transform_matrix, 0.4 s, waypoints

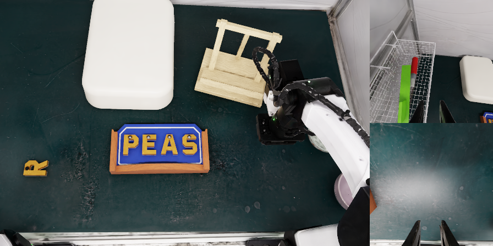R 264 -263 106, 0 0 -100, 1 -100 0, 26. L 294 435 484, 86 9 -50, 10 -100 -1, 21. Camera -5 5 860, 38 -7 -92, -3 -100 7
right matrix: 1.000 0.013 0.000 0.264 0.013 -1.000 0.001 -0.263 0.000 -0.001 -1.000 0.106; gripper: 0.026
left matrix: 0.498 0.099 0.861 0.294 0.045 -0.995 0.089 0.435 0.866 -0.006 -0.500 0.484; gripper: 0.021

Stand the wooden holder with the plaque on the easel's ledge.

right matrix: 1.000 0.014 0.001 0.264 0.014 -1.000 0.001 -0.263 0.001 -0.001 -1.000 0.106
left matrix: 0.714 0.092 0.694 0.278 0.063 -0.996 0.068 0.312 0.698 -0.005 -0.716 0.376; gripper: 0.022
